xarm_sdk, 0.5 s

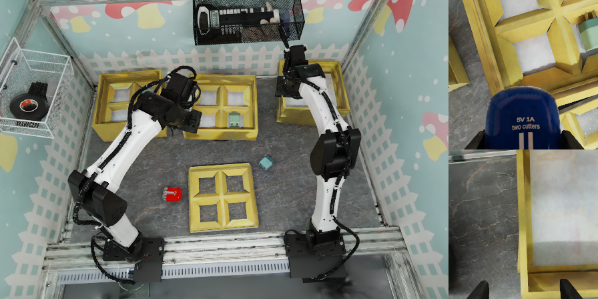R 523 -245 185, 49 -5 -87, -10 -100 0, 52. L 359 107 243, 42 -16 -90, -34 -94 1, 55. Camera -121 2 979, 45 -1 -89, -2 -100 0
right.set_servo_cartesian([523.4, -245.2, 184.7, 179.7, -29.2, -5.6])
right.set_gripper_position(483)
left.set_servo_cartesian([359.4, 106.9, 242.8, 179.3, -26.4, -19.5])
left.set_gripper_position(511)

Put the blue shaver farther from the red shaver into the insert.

right.set_servo_cartesian([552.0, -245.8, 158.2, 180.2, -27.6, -4.0])
right.set_gripper_position(476)
left.set_servo_cartesian([424.2, 62.1, 226.0, 182.0, -27.4, -5.4])
left.set_gripper_position(409)
